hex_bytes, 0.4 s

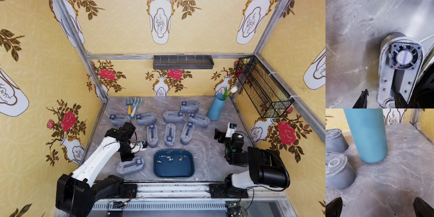R 398 806 473, 7 36 93, 99 12 -12, 92. L -199 770 292, 3 100 0, 36 -1 -93, 35. Camera 886, -1 76 64, 100 1 0

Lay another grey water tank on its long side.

800800800800800800000B446047B58B38A12468E5
